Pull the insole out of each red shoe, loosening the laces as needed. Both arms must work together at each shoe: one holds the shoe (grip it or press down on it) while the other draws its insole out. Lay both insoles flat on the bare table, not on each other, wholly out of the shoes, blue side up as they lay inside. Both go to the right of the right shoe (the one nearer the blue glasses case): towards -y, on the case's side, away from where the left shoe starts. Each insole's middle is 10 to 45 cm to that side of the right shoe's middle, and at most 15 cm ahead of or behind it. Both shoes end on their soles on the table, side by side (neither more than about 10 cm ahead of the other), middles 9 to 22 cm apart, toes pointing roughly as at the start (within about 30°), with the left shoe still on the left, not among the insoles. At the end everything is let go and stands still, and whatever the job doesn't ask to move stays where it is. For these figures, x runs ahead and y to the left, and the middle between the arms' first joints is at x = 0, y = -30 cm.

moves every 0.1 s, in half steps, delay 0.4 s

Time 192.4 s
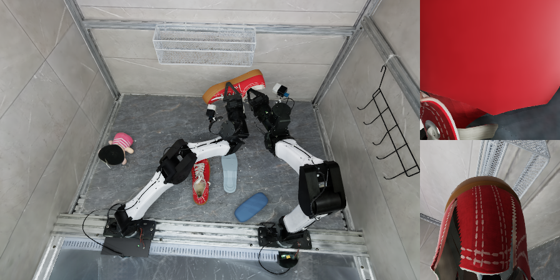C556 R538650412455484588526592530000 L519653416478462590481412457086

hold
hold
hold
R502496494510496505500
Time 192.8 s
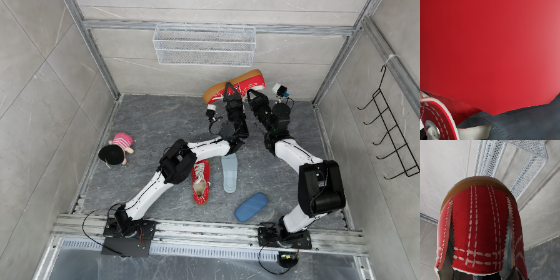C556 R538651412455485588527591530000 L519653416477462590481411458086

R503492488521492509500
R501484484531488512500
R497470482537486512500
R495454478541484514500
R492446474545482513500
R495454476535486510500
R495464478523490509500
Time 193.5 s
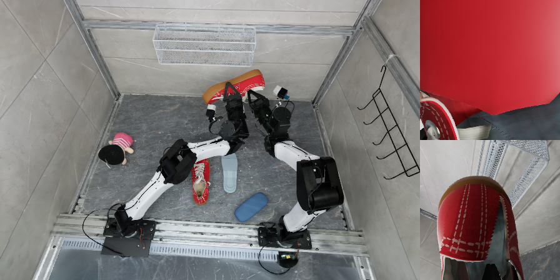C556 R539653412454476585524589539000 L519653416477462590482411458086

R495468482514494505500
R497474486510494505500
R495482490506496504500
R495486490504496504500
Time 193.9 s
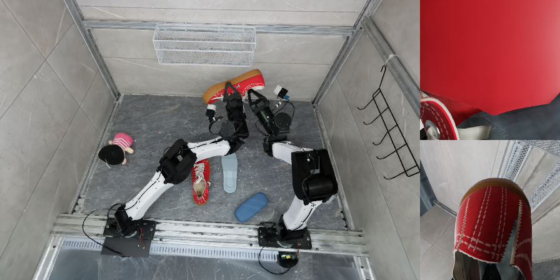C556 R538649411450461578518582553000 L519653416477462590482411458086

R498490494
R498492496
R498494496
R498496498
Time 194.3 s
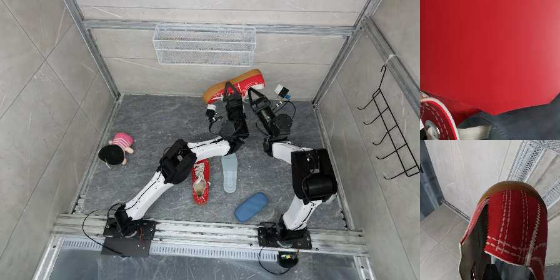C556 R538647410450458576517581556000 L519653416477462590481411458086

R498496498
hold
hold
hold
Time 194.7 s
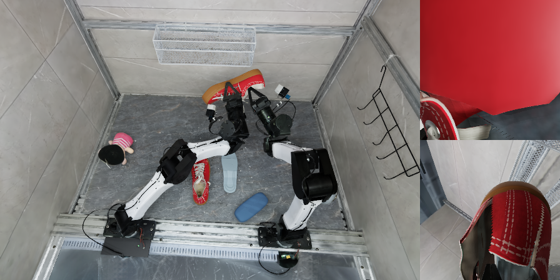C556 R538646409450457575516581556000 L519653416477462590481411458086

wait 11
R502506504486504497500
R502516508472510494500
R503520510470512494523
R501526512472512494523
R499534516476510495517
R497524510484506497500 L502508504
R495516512488504497500 L502508504
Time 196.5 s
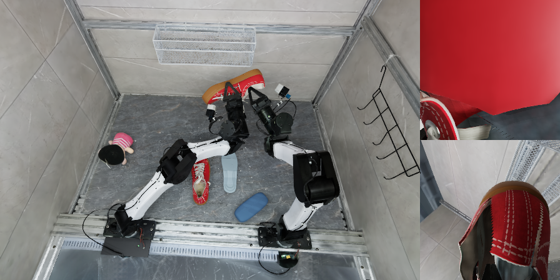C556 R538645409451464579518584550006 L519652416477462589480412457086

R491512517492502498500 L500508504
R487504519494500498500 L500506502
R485500523 L500506500
R487502523 L502506498
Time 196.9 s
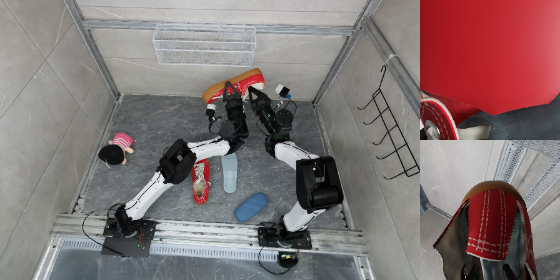C556 R539649410453471584521588542022 L519652416478461589480412457086

R487510525494502498500 L502506498
R488510527494502498500 L504506498
R488510527494502498500 L504506498
R490510527 L506504498
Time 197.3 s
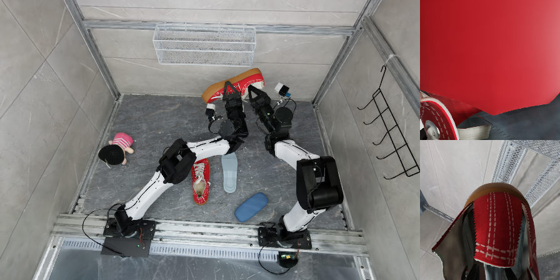C556 R538647412453472584522588542022 L518652417477461589481412457086

R489510523 L506504498
R491510519 L506504498
R491510515 L506504498
R491510515 L506504498
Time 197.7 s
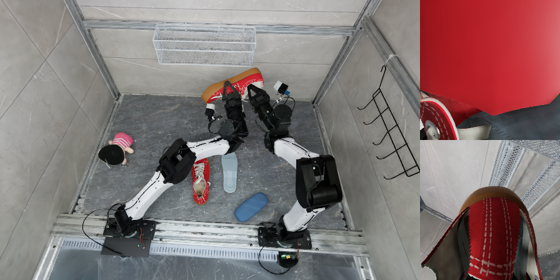C556 R538647414453474584522589540022 L518652417476462589481412457086

R491510515 L506504498
R491510515 L506504498
R493510510 L506504498
R494508504 L506502498
R496506502 L506500498
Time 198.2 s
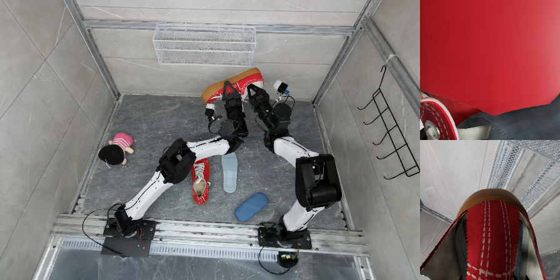C556 R538647415453474585523589540022 L518652417476462589481412457086

R496504500 L504500498
R498504500 L504500498
hold
hold
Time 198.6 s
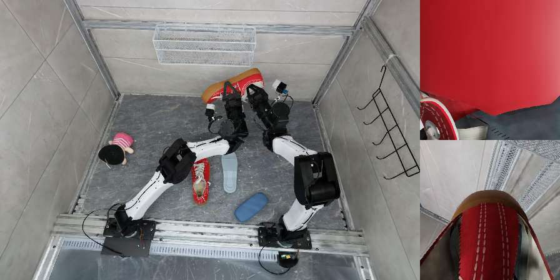C556 R537648416454474585523589539022 L518652417477462590482411458086

hold
R498506502494500498500
R498510504490502499500
R498514506488502497500
R500516506488504497500
R502516504488504499494
R502514502490504499494
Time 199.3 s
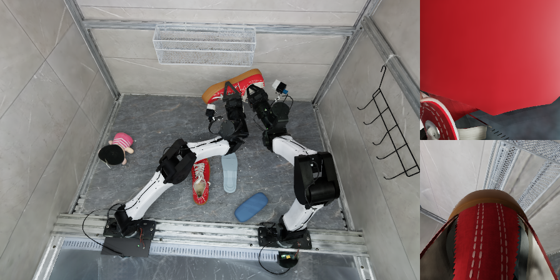C556 R537648416454475586523589538022 L519652416477462590482411458086

R502512502492502498500 L500496498
R504510500494502498500
R502510500494502498492
R504510500494502500492
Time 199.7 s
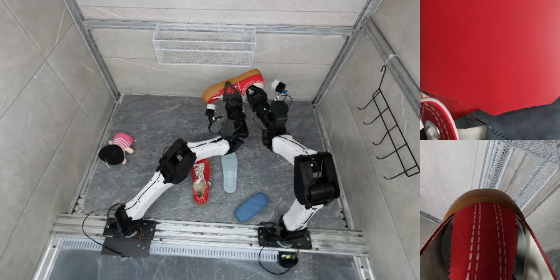C556 R537650417455478587525590535017 L519653417477463590483411459086

R504512500494502500495
R504514502492500498500
R504514500492500498500 L500496498
R502512500494500500500 L500496498
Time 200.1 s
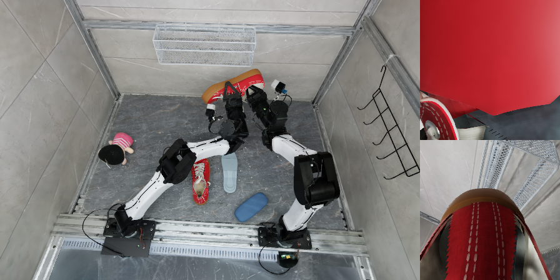C556 R537649417455478587525590535012 L519653417477463590483411459086

R504512502 L500496498
R502512502 L500496498
R502512502 L500496498
R502512502 L500496498
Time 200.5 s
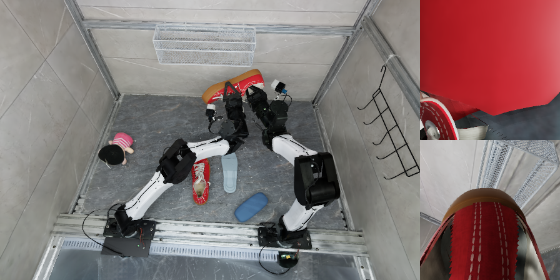C556 R537650417455479587525591534011 L519653417477463590483411459086

R502510502 L500496498
R502510502 L500496498
R502504500494502498500 L500496498
R502496496492502498500 L500496498
R502490496488504499500 L500494498
R500484496488504497500 L498492498
R500480498486506497500 L498492500
R498478498486506497500 L496494502
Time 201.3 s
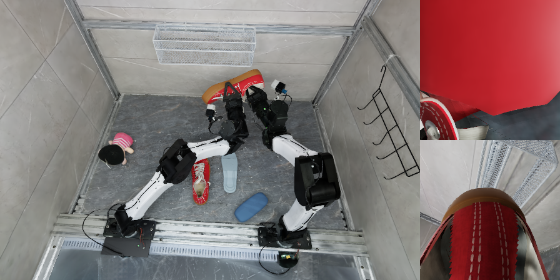C556 R537650417455482588525591532011 L519653416477463590482411458086

R500480500492506496500 L498496502
R500482502496504498500 L498496502
R500480502 L498496502
R498480502 L498496502
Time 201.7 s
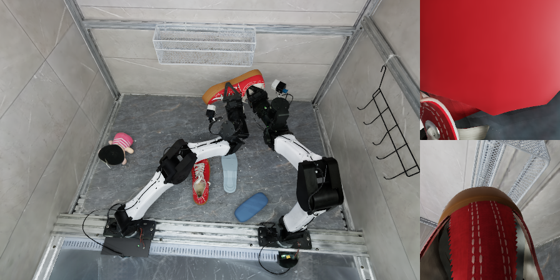C556 R537649416456489589527593525010 L519653416477462590481412458086

R500478502 L498496502
R500478500 L498496502
R500478500504504504500 L500496500
R500478500506504504500 L500496500
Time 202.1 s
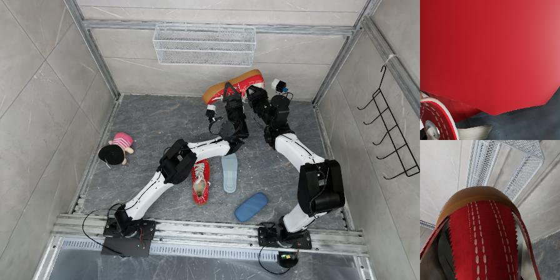C556 R537650416456492590529593522009 L519653416477462590481411458086

R502478498506502504500 L500496500
R502478498506502504500 L502496498
R502478498506502502500 L502496498
R502478498506500502500 L502496498
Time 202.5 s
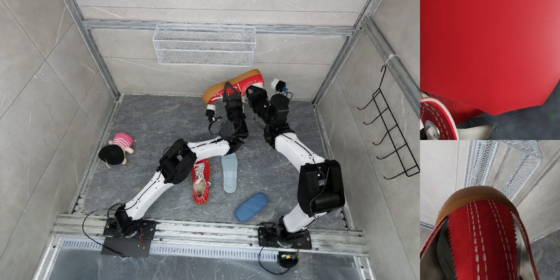C556 R537650416457494590529593520009 L518653417477462590481411458086

R502478498508500502500 L502496498
R503478490508500502500 L502496498
R505474480510500503500 L502496498
R504474472510498503500
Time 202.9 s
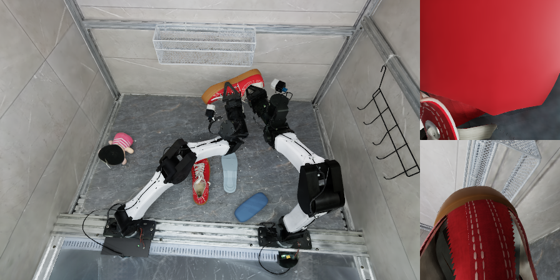C556 R537650416458494590529594520009 L518653417477462590481411458086

R506476466512498503500
R504484460508496502500 L498508502
R502488462506496502500 L494514508494496500490
R498490466506494502500 L489516513494494500490
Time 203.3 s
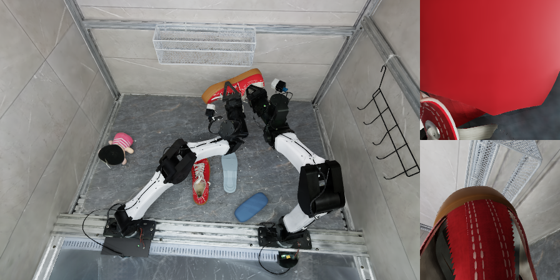C556 R537648415459493591529593520009 L519651416478461589481412457086

R496494468498494498500 L485518517492492502490
R492496466492496496500 L485518519492492502490
R492498464486496495500 L485518519492492502490
R492502466475500491500 L485518517492492502490
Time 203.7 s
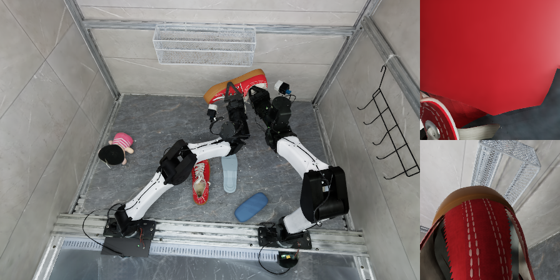C556 R539647412462492592529594520009 L521650414480459589478413455086

R492506472467504488500 L485516515492492502490
R493506480473502490500 L490514509494494500490
R495508484485498491500 L500512500
R500500500500500500500 L506510496
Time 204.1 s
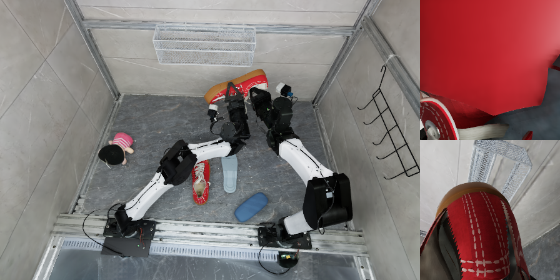C556 R540647409464500593529595511008 L521650415480460589479413456086

R500500500500500500500 L506506494
L506502496
L504502498
R496498500504496496500 L504502498
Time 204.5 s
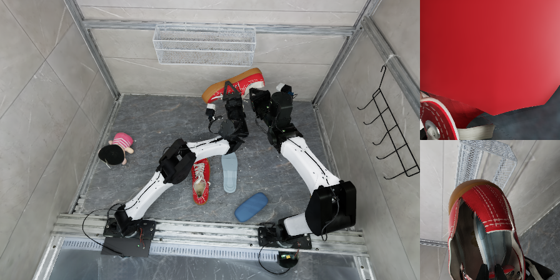C556 R540647407468511594531595500008 L519652417477463590481411458086

R496498500504496496500 L504502498
R496498500504496496500 L504504498
R496498500504496496500 L504504498
R496500506518488495500 L504504498
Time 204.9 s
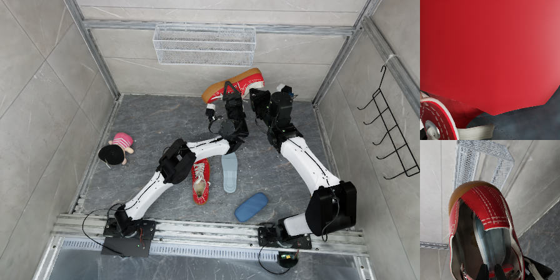C556 R540647407469511594530596498008 L518652417476463590481411458086

R497504514530482496500 L504504498
R493508518534478498500 L506504498
R493514522532480498500 L508504500
R491508519528484500500 L506502500
R489500513524488501500 L506500498
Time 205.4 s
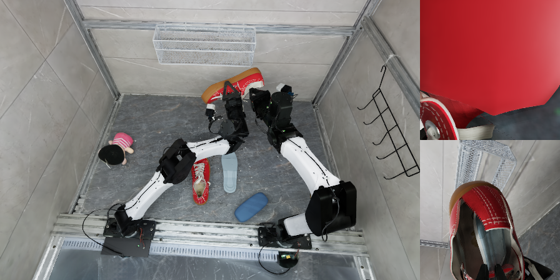C556 R540646407466507594531595504008 L518652416476463589480412458086

R490492509520490503510 L508502498
R492490504516492503510 L508502500
R494488506516494503506 L512504497
R494486508516494503500 L514504495498504506490
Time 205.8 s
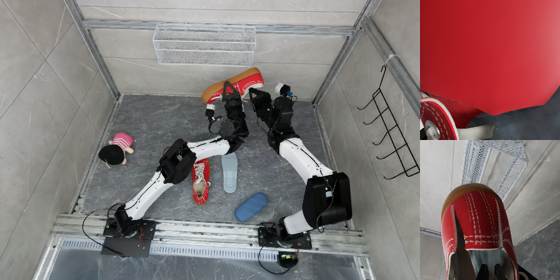C556 R540650411460498592531594516008 L518652416475462589480412457086

R495486514514496503500 L516504495498504506490
R493484516514496503500 L514504495498504506490
R495480512514498503500 L514504495498504506490
R495474514514498503500 L514502493
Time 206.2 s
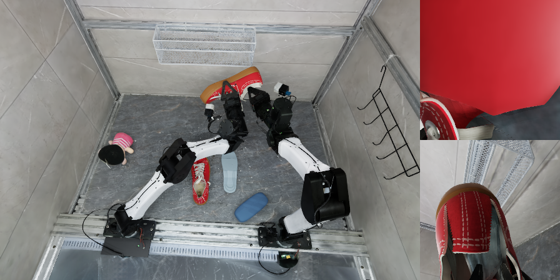C556 R539650412458495590531593519017 L517652417474462589479412457086

R493470516514496503500 L512502493
R493466514514496503500 L512500493
R495462510516498503500 L513496491
R496460508516498503500 L515494489
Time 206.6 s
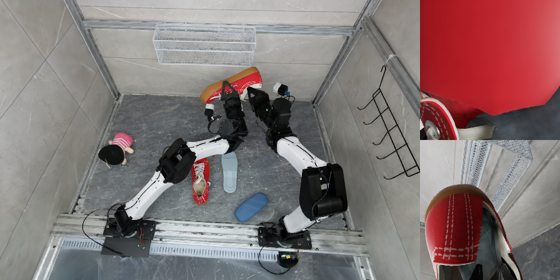C556 R539653414458495590531593519017 L517652417475462589480412457086

R498460506516498505500 L515494487
R498460506516498505500 L515494487
R498460506516498505500 L517494487
R498460506516498505500 L517494487
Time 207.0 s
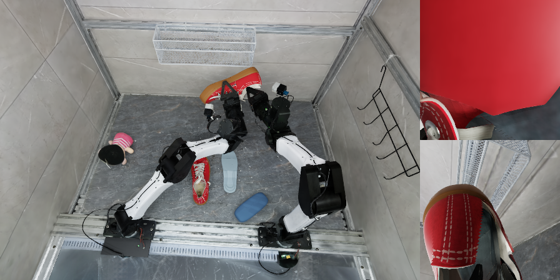C556 R538654415457496590531593519017 L516653418474463589481412458086

R498460506516498505500 L515494487
R498460506516500505500 L517494487
R502460500527498508483 L515494487
R506460494539496512483 L515494487
R507462488545494515494 L511494489
R507460480547490517500 L506494496
R502450474547488515500 L502492498
R498440470545486513500 L500490498
R496434466545486513500 L498490500
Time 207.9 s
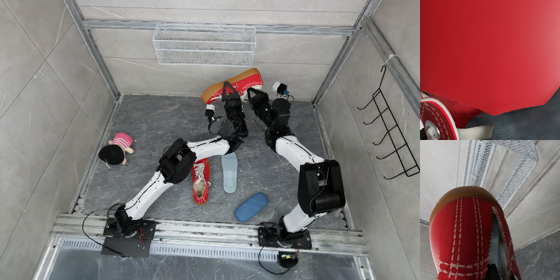C556 R539652415456487589529592527000 L518653417476463590480411458086

R494444466541486512500 L494490500
R495470478527488508500 L484488507
R499476480520492507500 L485492509
R499478482514494505500 L485492509
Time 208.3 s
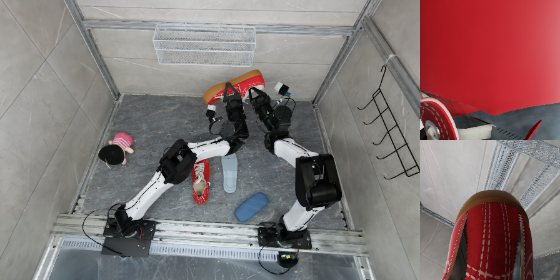C556 R539645413453466582522585548000 L520653415479462590480411458086

R499480484512496505500 L485494509
R499482484510496505500 L485496509498494500490
R499484486508496506500 L485498509498494500490
R499486486508496504500 L487500509496494498490
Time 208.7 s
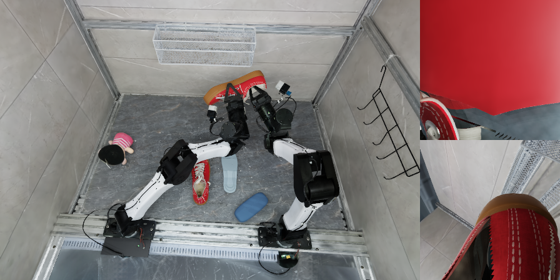C556 R539644412452461579520583553000 L521653415479461590479412457086

R499488488508496504500 L488502507496494498490
R499492490506496502500 L488504509496494498490
R498496492 L488508509496494500490
R498498494 L489510511496494500490
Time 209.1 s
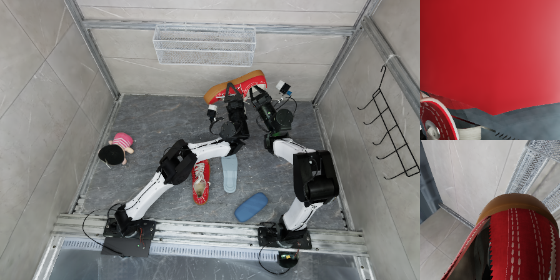C556 R539643412452459578518582554000 L521652415480460590479412457086

R498500496 L489512511496494500490
R496500496 L489512511496494500490
L490512509496496500490
L490514509
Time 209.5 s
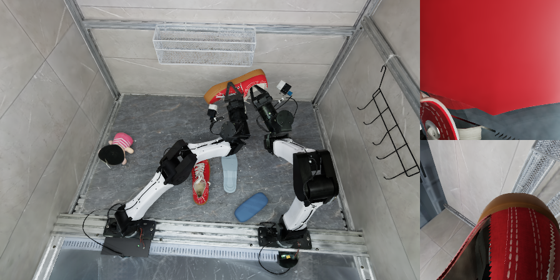C556 R539642411453456577517581556000 L521651414480460589479413456086

L492512508
L494512508
L494510506
L498510504
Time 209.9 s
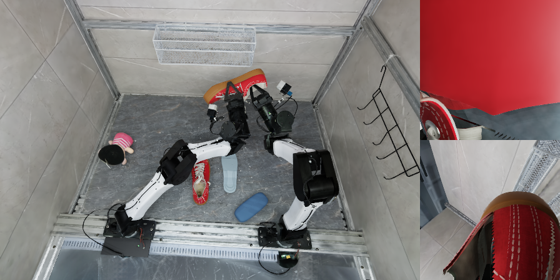C556 R539642410452456576516581557000 L520650414478461589480412457086

R502496502 L502508500
R502494500 L504508498
R502494500 L504506500
R504494500 L504506498
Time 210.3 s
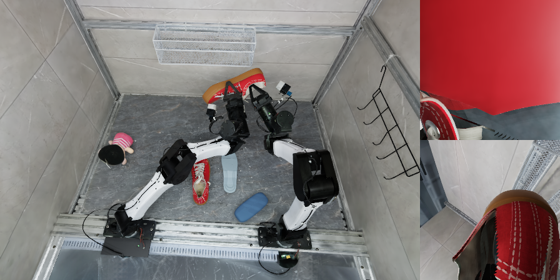C556 R538643410451457576516581556000 L519651416477462589480412457086

R504492500 L504504498
R504492500 L504504498
R504492500 L504502498
R504490500 L504502498
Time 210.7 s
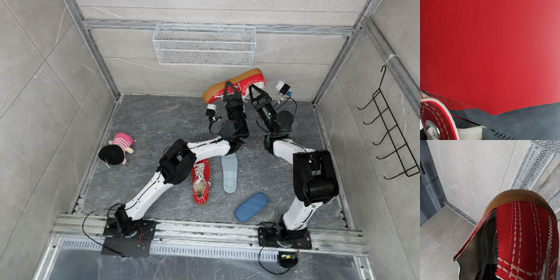C556 R538643410450458576516581556000 L519651416477462589480412457086

R504490500 L504502498
R494496504508498500500 L504502498
R487502511512492499500 L504502498
R483498519510492497500
R479494525508494498500 L504498498
R481490525502498498500 L510494493
R484490527 L515492489
